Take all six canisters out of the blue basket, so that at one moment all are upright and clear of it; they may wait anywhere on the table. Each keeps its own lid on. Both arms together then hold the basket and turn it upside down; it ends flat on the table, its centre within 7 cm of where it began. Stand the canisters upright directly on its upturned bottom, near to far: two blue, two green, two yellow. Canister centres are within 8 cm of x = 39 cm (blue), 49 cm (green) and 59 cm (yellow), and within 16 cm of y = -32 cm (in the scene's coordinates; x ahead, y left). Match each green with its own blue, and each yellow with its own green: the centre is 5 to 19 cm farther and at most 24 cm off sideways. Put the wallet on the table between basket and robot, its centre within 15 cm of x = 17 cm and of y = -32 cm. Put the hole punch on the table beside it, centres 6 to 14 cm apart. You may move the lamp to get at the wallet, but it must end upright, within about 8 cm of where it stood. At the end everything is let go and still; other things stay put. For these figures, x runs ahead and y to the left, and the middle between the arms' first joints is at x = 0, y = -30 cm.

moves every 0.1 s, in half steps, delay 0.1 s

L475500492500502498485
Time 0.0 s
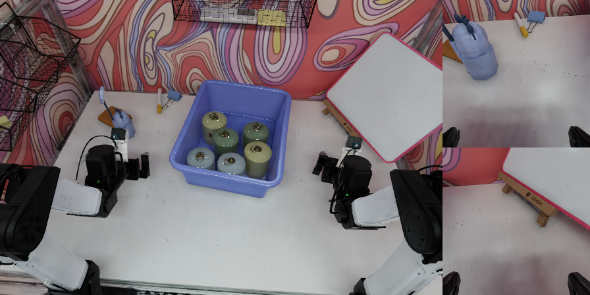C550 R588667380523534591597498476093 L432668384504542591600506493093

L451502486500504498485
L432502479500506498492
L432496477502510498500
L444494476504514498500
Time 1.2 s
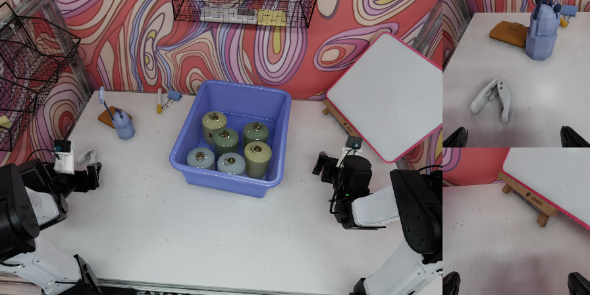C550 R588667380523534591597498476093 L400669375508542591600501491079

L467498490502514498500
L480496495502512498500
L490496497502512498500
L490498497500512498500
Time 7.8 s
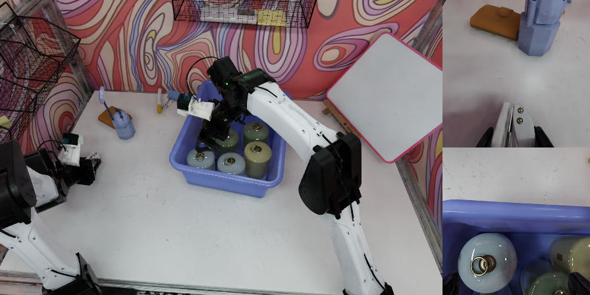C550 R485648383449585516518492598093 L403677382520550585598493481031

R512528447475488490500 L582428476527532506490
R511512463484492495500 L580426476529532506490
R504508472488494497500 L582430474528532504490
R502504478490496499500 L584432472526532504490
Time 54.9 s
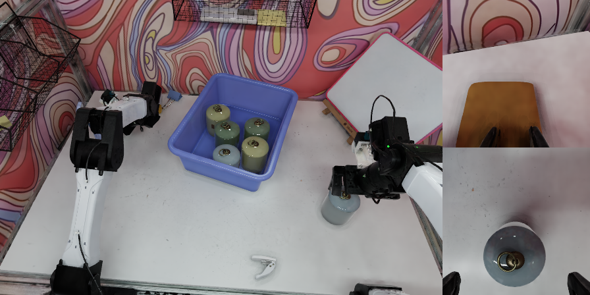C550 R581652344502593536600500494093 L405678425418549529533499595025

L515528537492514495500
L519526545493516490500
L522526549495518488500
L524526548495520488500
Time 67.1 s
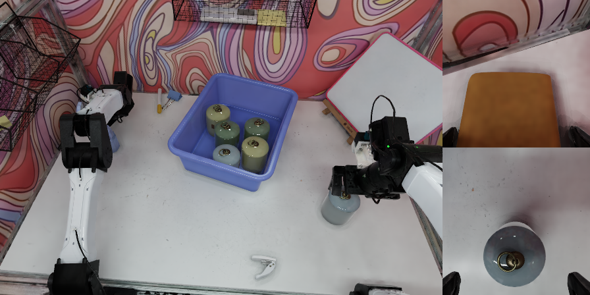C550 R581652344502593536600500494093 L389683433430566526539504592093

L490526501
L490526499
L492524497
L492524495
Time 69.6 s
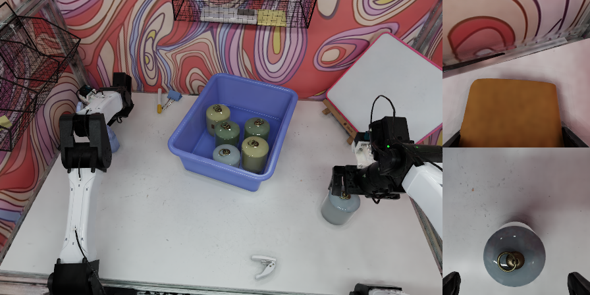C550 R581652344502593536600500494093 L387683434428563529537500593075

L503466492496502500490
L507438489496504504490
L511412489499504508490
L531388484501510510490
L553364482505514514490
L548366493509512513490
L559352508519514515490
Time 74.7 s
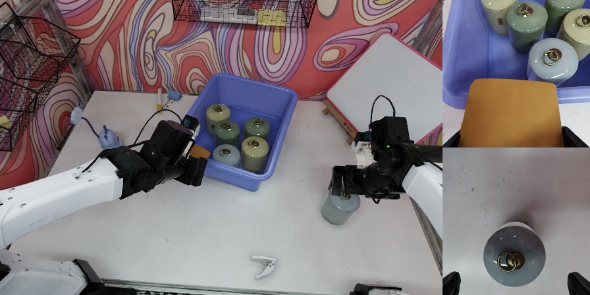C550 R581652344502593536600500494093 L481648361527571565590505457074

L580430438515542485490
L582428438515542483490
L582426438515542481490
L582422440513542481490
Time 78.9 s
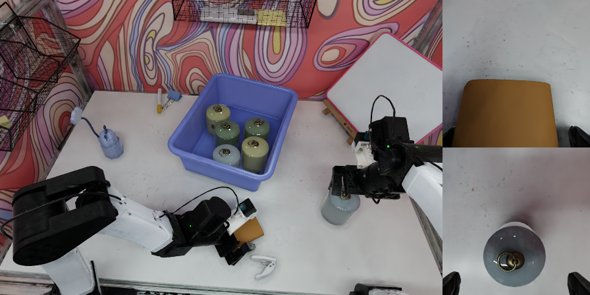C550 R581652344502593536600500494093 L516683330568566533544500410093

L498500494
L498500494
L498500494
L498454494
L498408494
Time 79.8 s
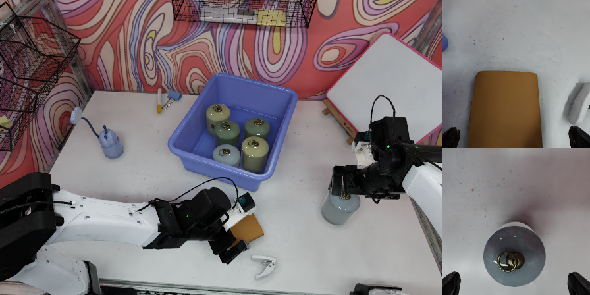C550 R581652344502593536600500494093 L513671327562572529543499410093

L521354515507498487500
L525320518509498485500
L530334522512500477500
L526332520512500477500
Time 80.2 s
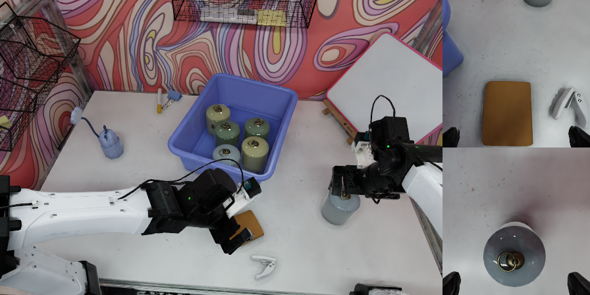C550 R581652344502593536600500494093 L513656327560575528543499410093

L514358533509494483500
L516350551509490485500
L518372577509482483500
L509412598507476485500
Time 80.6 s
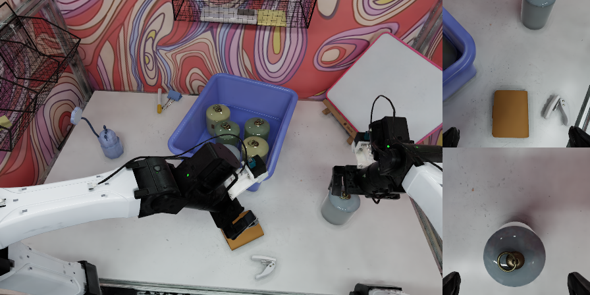C550 R581652344502593536600500494093 L514640329560575529545499411093

L504452606503474490500
L506462608503474490500
L514450611507476485500
L518442613513476483500
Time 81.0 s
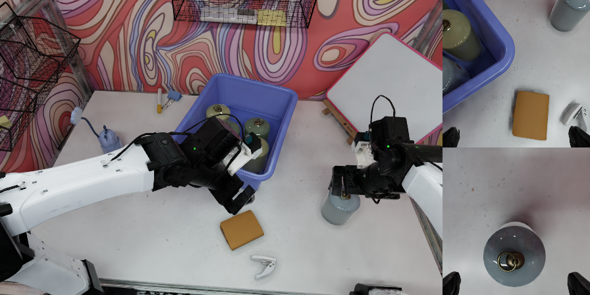C550 R581652344502593536600500494093 L511642342550580532557497418093

L516440615513476483500
L516442617515474483500
L515444621515472485500
L513446623515472485500
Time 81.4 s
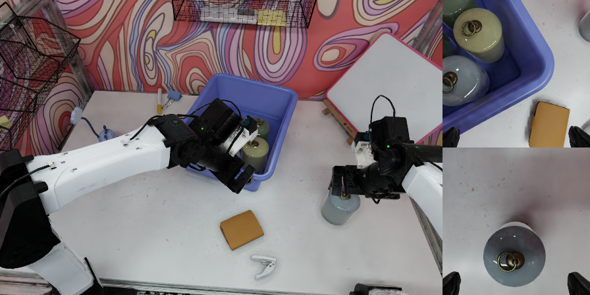C550 R581652344502593536600500494093 L509644354543583534566496425093

L509446626515472487500
L505448628517472489500
L503450628517472491500
L503452628517470491500
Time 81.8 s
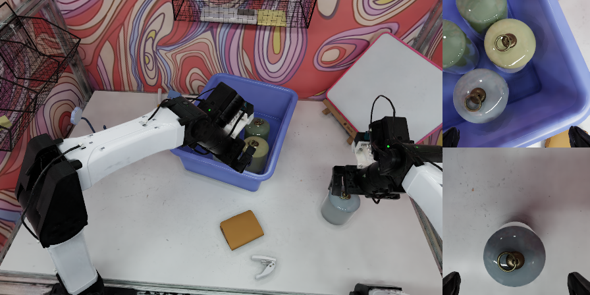C550 R581652344502593536600500494093 L509646368536586537575496435093

L501454628517470491500
L499456628518470493500
L495458629516470495500
L493458629516470495500
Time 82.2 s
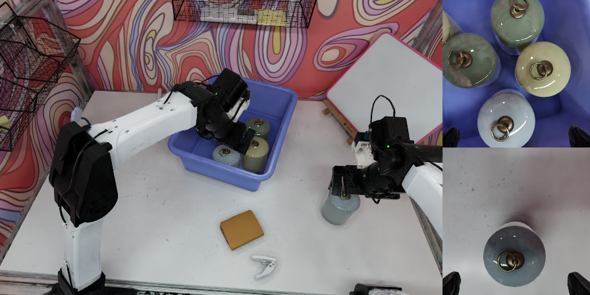C550 R581652344502593536600500494093 L508648382528588539583497445093

L495456599518478493500
L492460589518480495500
L494458583518480495500
L499454592520480493500
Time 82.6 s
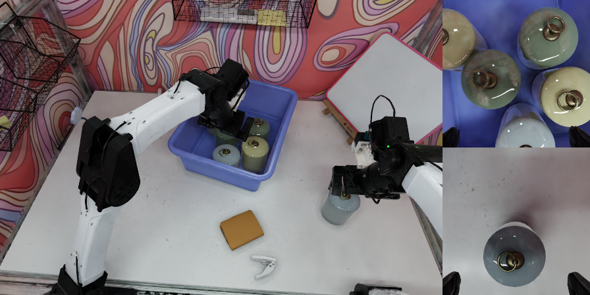C550 R581652344502593536600500494093 L507649392522589539589499454093

L496458583520484493500
L493470565516486495500
L494474555514490495500
L500474552514492495500
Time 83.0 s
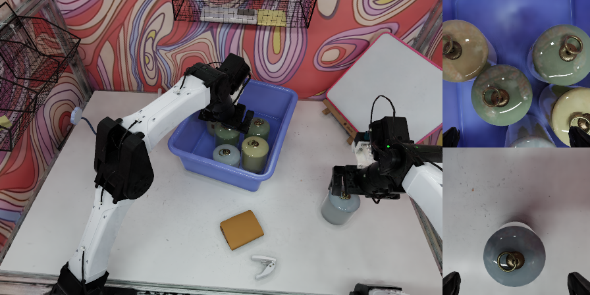C550 R581652344502593536600500494093 L506651398518591539591500459093

L500474554516492493500
L500474554516492493500
L500474552518494493500
L502472554517494491500
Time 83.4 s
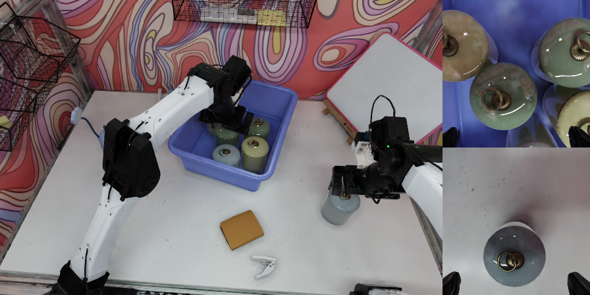C550 R581652344502593536600500494093 L506654398515592535592501460093

L504470552517494491500
L504464554519494491500
L506460552521496488500
L503458548521496488500
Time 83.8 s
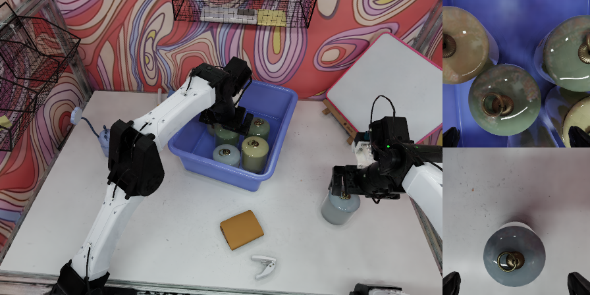C550 R581652344502593536600500494093 L505656399513593533592501461093

L505456548523496488500
L505456548523496488500
L506456550523496488500
L505458546521496488500
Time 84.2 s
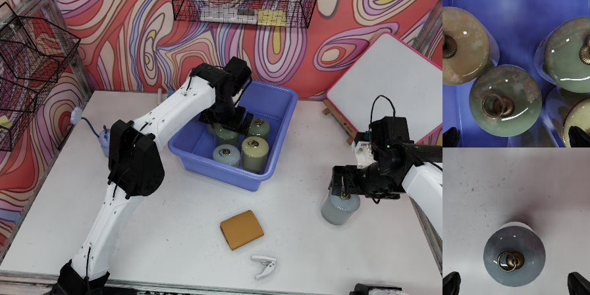C550 R581652344502593536600500494093 L505656400513593534592501461093

L507460538519498491500
L510468527516500493500
L509480513510500495500
L506488506
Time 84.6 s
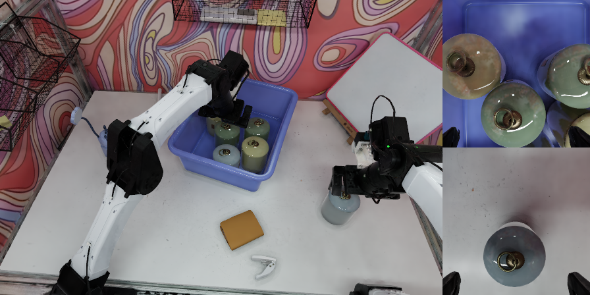C550 R581652344502593536600500494093 L505652405516590541593500463093

L504494500
L502496498
L502496496
L502496496
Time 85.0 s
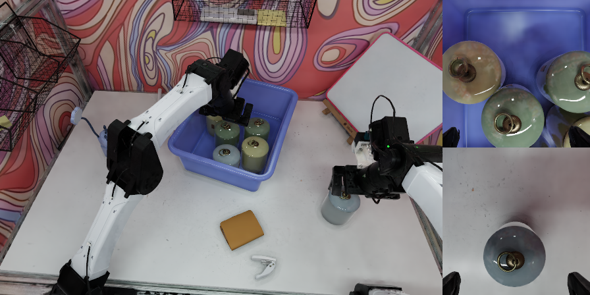C550 R581652344502593536600500494093 L506651406517589543593500463093

L502498496
L500498496
L500500496
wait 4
L498520498
L498540498
L498558500
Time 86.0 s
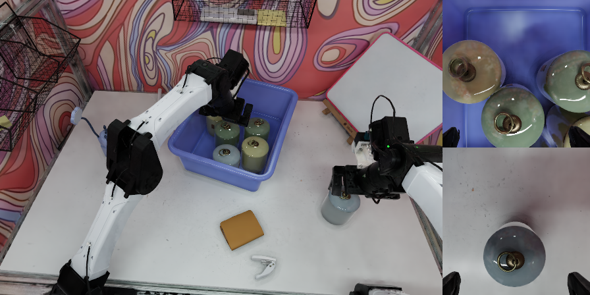C550 R581652344502593536600500494093 L505653405516589542593500463093

L502556506
L507546514508500495500
L509540513510502493500
L511536513510502493500
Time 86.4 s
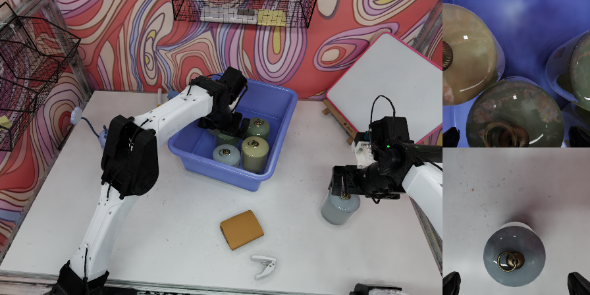C550 R581652344502593536600500494093 L504665403514591538593501463093

L509538511510500493500
L511520511510502493500
L509506511508500495500
L507490512508500495500
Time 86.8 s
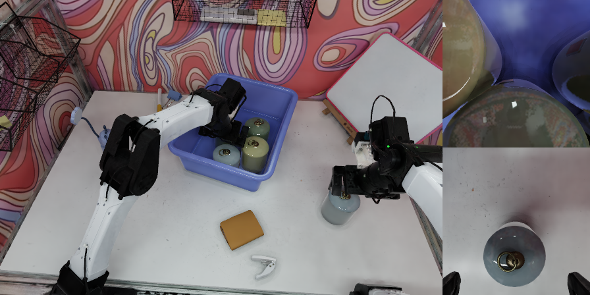C550 R581652344502593536600500494093 L504672404515591539593501463093

L507488510506500496500
L505490508506500496500
L506490506506502496500
L504492504504502496475
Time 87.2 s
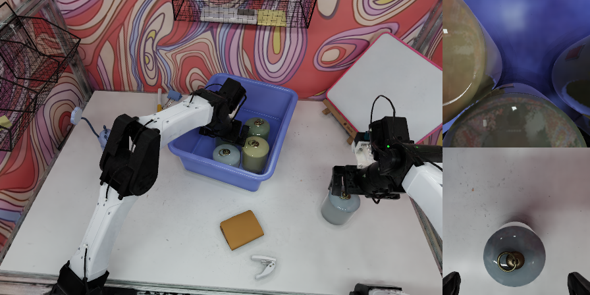C550 R581652344502593536600500494093 L505672405515590541593501464093

L502494500502502498475
L500500498500502500487
L502500496500502500490
L500500498498500500490
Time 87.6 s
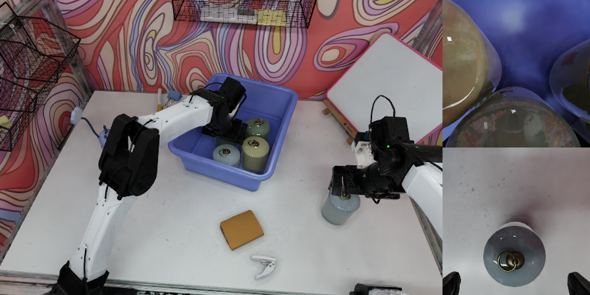C550 R581652344502593536600500494093 L505671405517589543593500463079

L500500498498500500490
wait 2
L500470498
L500440498
L502412502
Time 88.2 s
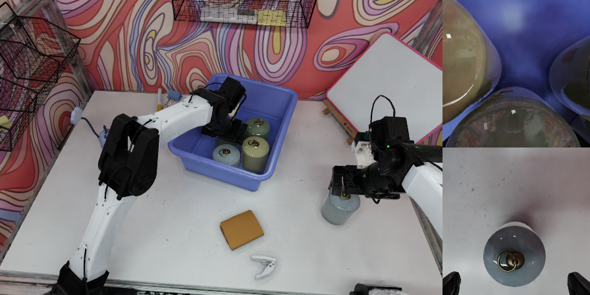C550 R581652344502593536600500494093 L505670404516590541593500463079

L507422510
L505428510508500497490
L498440502506500500490
L498428502508500499490
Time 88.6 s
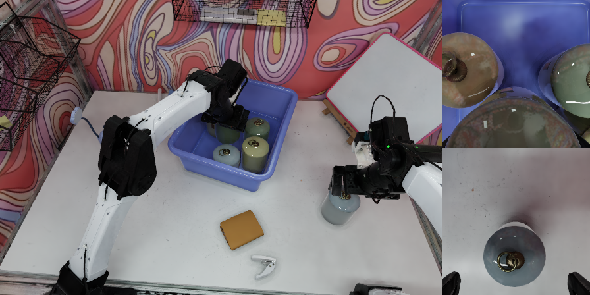C550 R581652344502593536600500494093 L505657405518589543593499463079

L503434510510498497490
L505422514518498493490
L501422514522498492490
L499410512525498492490
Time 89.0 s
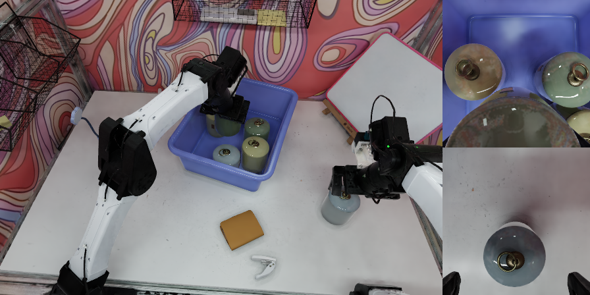C550 R581652344502593536600500494093 L505648405519587545593499463079

L499410512525498492490
L497390508531498490490
L496380502533498488490
L496374500537498487490
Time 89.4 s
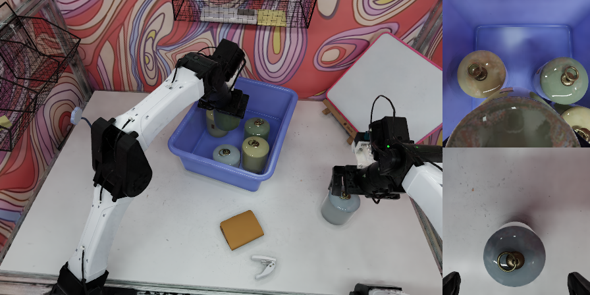C550 R581652344502593536600500494093 L504640404521584549593499463079

L487388485535498487490
L478408470531498490490
L465436456525496492490
L463448459521496490490
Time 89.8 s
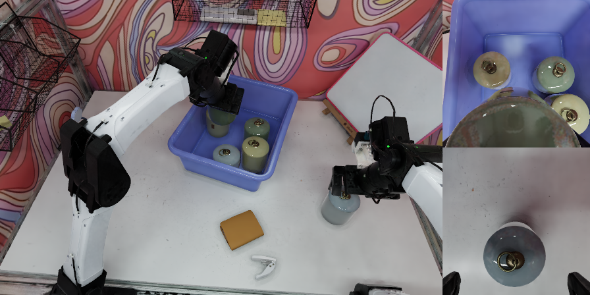C550 R581652344502593536600500494093 L500630397523580555592500462079

L459458465521492490490
L458464469519490491490
L452472473517486491490
L446476478515482491490
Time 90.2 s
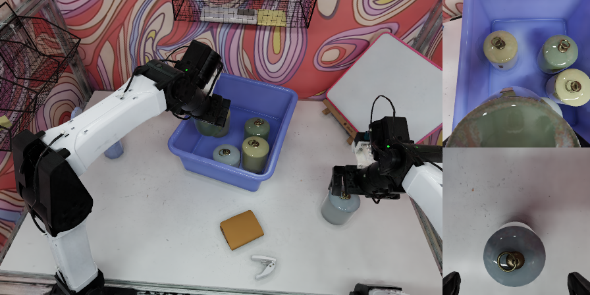C550 R581652344502593536600500494093 L492629387522580556593501462079

L441480482513478491490
L435486487511476491490
L429490489509474491490
L427492489510474493490
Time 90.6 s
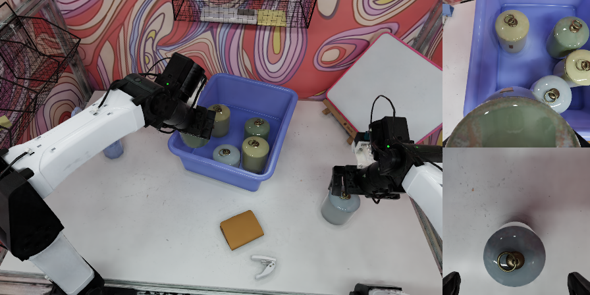C550 R581652344502593536600500494093 L481630377519581556595500468079

L427494487508474493490
L429496483508474495490
R496470502 L435496487508476495490
R492440507500502500500 L441498488506478498490
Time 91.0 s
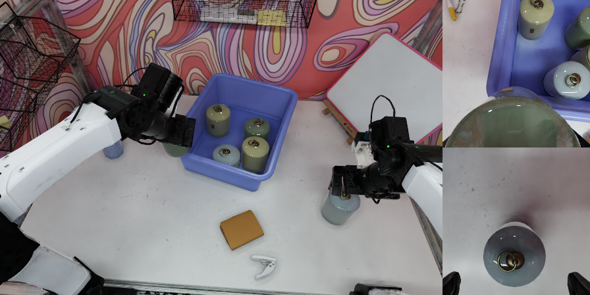C550 R581652343502593535600500494093 L470632371514581556597499477079

R493412511 L445500492506480498490
R476426528504506498500 L439506486504478498490
R462456535502510498500 L430510479502476500490
R451490544500512498500 L424510473500476500490
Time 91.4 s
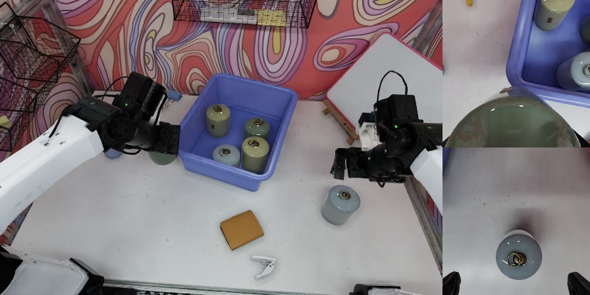C550 R578640348502592540600500494093 L461634365510582556599498484079

R454500553502518498500 L422510474500476500490
R458498563508520495500 L422512474500476500490
R457492573514522495500 L424516471498478500490
R456490579516522497500 L428518469498478500490
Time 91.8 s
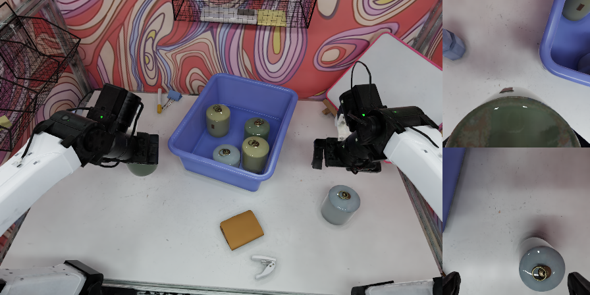C550 R569641355504593538600499492093 L448636359504584555600499495079

R456488581518522497500 L430518469496480500490
R456490581518520497500 L429520467496482500490
R456490581518520497500 L429520467496484500490
R454490582518520497500 L429522467496484500490
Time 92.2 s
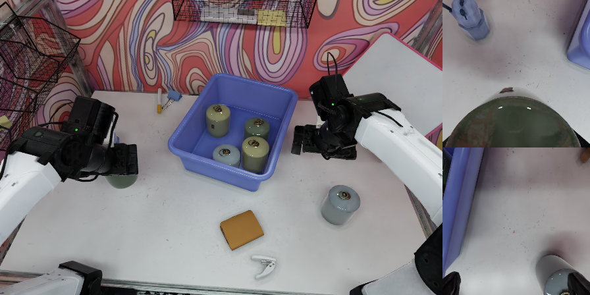C550 R560642366508591542599498486093 L436639351498585552600498507079

R454490582518520497500 L431522467494486500490
R454490580518520497500 L433522467494488502490
R453490578518520497500 L433524467494488502490
R453492578518520497500 L440534468494490502490
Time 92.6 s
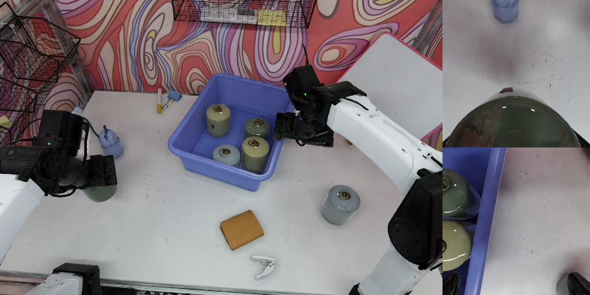C550 R551642378512588546598498480093 L424643344493587549598499518079

R453494576516518495500 L442542472494492500490
R453494576516518495500 L459558483
R455496573516518495500 L471570494498500500490
R457500569514518495500 L487576509
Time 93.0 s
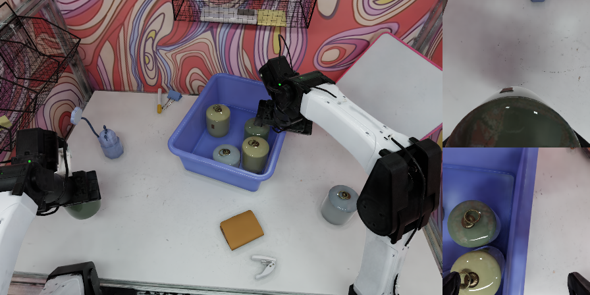C550 R542642390515584551597499474093 L414651336489590543597500526079

R459502565512518493500 L491574521506504502490
R475502544508516493500 L492542531512504503490
R481504535506514494500 L492530533514502503490
R484504529503514492500 L490524535516500503490
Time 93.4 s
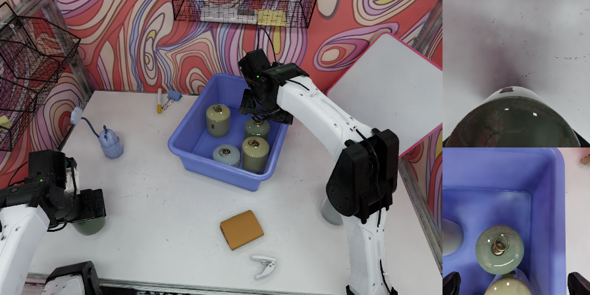C550 R533642400518581555595500469093 L414664334490591539597500523079

R481502535506512494500 L490530531512498503490
R486510523503510492500 L492524525510498501490
R497524508497508492500 L490512525510498501490
R502526504498508494500 L490506527510498501490
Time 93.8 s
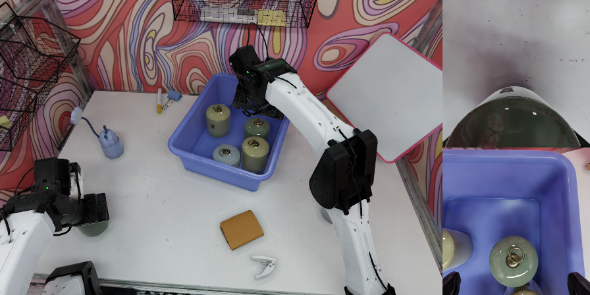C550 R529642406520580557594501466093 L414669335490590542597500523079

R502526506498508494500 L492506525508498501490
R503524508500506496500 L493506521506500502490
R501526508500506496500 L493508519
R501526508500506496500 L493508519
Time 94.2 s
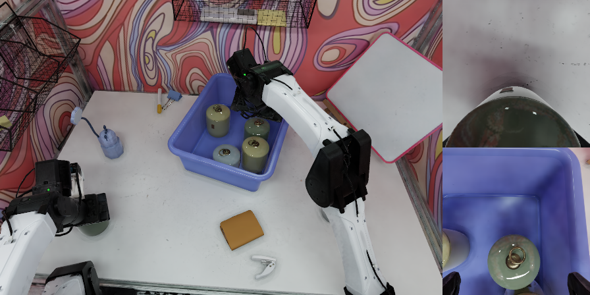C550 R529645406521581555594500465093 L414671336490590543597500523079

R501530510498506496500 L493510519
R499530510498506496500 L493508517506498502490
R501522508 L493504517506498502490
R502510504 L493500517506498502490
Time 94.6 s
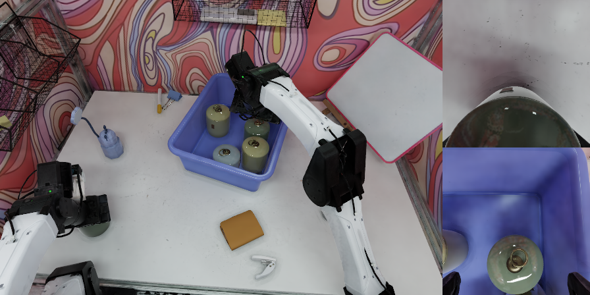C550 R529648407522581554593499464093 L414672336490590543597500523079

R504504504 L495498516
R504504504 L495498516
R502504504 L495498514
R504504502 L495500512
